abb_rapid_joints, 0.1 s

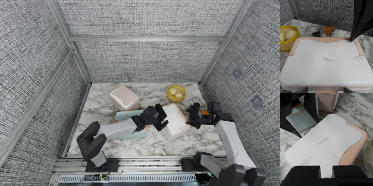R joints -10 61 53 -61 -44 -63, 217 -251 168, 37 64 -67, 88 -48 3, 0. L joints -55 93 58 7 12 7, 241 -90 146, 33 -83 -46, -93 -37 0, 74. Camera -121 66 900, 63 -1 -77, -1 -100 0
T_ROB_R: MoveAbsJ [-9.7,61.0,53.5,-61.4,-44.1,-63.1], vmax, fine, tool0;
T_ROB_R: g_MoveTo 0.0;
T_ROB_L: MoveAbsJ [-54.8,93.3,58.2,7.0,11.9,6.6], vmax, fine, tool0;
T_ROB_L: g_MoveTo 73.8;

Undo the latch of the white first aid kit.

T_ROB_R: MoveAbsJ [-9.1,62.5,52.1,-61.4,-42.2,-62.5], vmax, fine, tool0;
T_ROB_L: MoveAbsJ [-54.7,95.6,56.6,7.3,11.9,6.7], vmax, fine, tool0;
T_ROB_L: g_MoveTo 67.3;
